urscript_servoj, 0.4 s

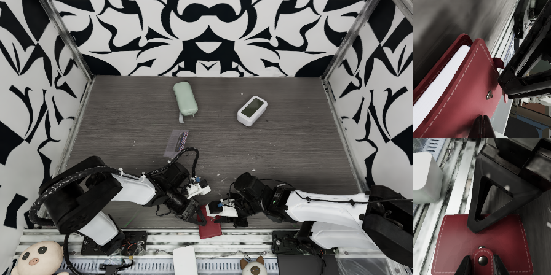R joints 58 72 19 3 -28 -29, 73 -25 51, -12 73 -67, 99 15 -1, 21. L joints -46 94 24 8 58 -31, 61 23 33, -48 -74 -47, -25 -40 88, 0. Camera -93 18 839, 51 -1 -86, 0 -100 1
servoj([1.0177, 1.2575, 0.3391, 0.0464, -0.4954, -0.5042]) # right
rq_move(197) # right
servoj([-0.7999, 1.6362, 0.4157, 0.1446, 1.0057, -0.5361]) # left
rq_move(255) # left

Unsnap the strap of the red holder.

servoj([0.9281, 1.2394, 0.2260, 0.2148, -0.6099, -0.5347]) # right
rq_move(219) # right
servoj([-0.7991, 1.6562, 0.3964, 0.1010, 0.8975, -0.5378]) # left
